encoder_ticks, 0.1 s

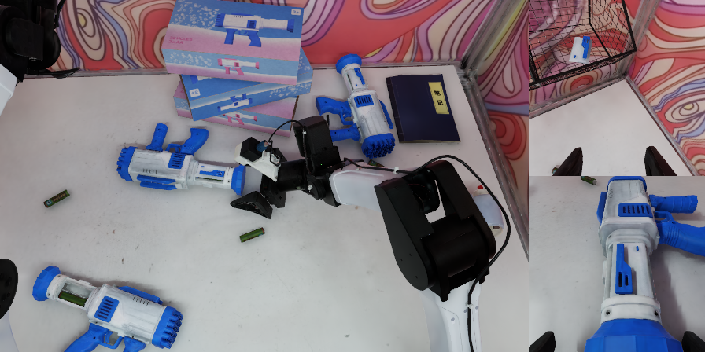R joints 22 132 78 9 -51 -35, 432 7 33, 13 88 -45, 99 -16 -4, 92. L joints -9 118 134 -68 -47 -59, 492 353 337, 51 67 -54, 85 -48 22, 48. Camera 20 -17 795, 49 -3 -87, -3 -100 2
2303,3551,2934,2153,1472,1646,92,1942,3393,3569,1274,1512,1376,48

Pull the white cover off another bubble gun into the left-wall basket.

2302,3567,2943,2174,1483,1650,92,1910,3443,3608,1174,1562,1261,48
